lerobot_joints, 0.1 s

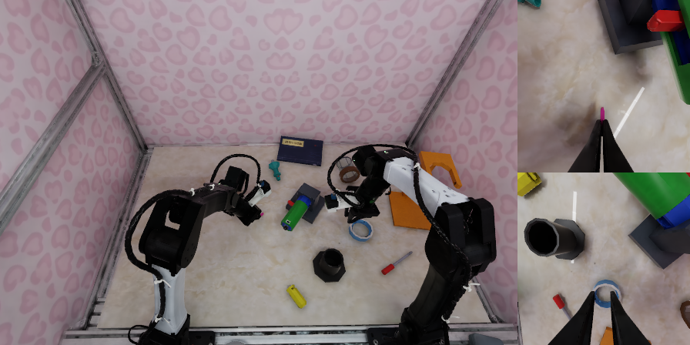R joints 11 107 88 -74 -14 -86, 323 -199 115, -11 23 -97, 99 13 -8, 22. L joints -20 115 71 -23 25 26, 384 88 27, 17 -51 -84, -80 -58 19, 4. Camera -108 85 871, 63 -1 -78, -1 -100 0
{"right_j1.pos": 11.1, "right_j2.pos": 107.3, "right_j3.pos": 88.1, "right_j4.pos": -73.7, "right_j5.pos": -13.8, "right_j6.pos": -86.5, "right_grip.pos": 23, "left_j1.pos": -20.1, "left_j2.pos": 115.0, "left_j3.pos": 70.8, "left_j4.pos": -23.3, "left_j5.pos": 25.1, "left_j6.pos": 26.2, "left_grip.pos": 4}

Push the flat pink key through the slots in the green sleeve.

{"right_j1.pos": 13.0, "right_j2.pos": 104.5, "right_j3.pos": 84.7, "right_j4.pos": -72.6, "right_j5.pos": -24.5, "right_j6.pos": -83.1, "right_grip.pos": 22, "left_j1.pos": -21.0, "left_j2.pos": 105.6, "left_j3.pos": 62.2, "left_j4.pos": -10.2, "left_j5.pos": 34.8, "left_j6.pos": 26.2, "left_grip.pos": 0}
